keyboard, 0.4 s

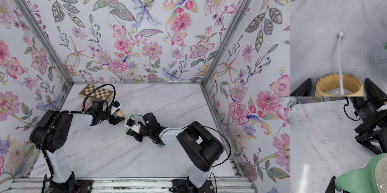R -100 733 331, -87 46 15, 19 3 98, 10. L -171 768 480, 71 55 43, 52 0 -86, 80. Camera 798, 0 77 64, 100 0 0

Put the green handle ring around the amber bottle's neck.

R> r1 x10 L> x3
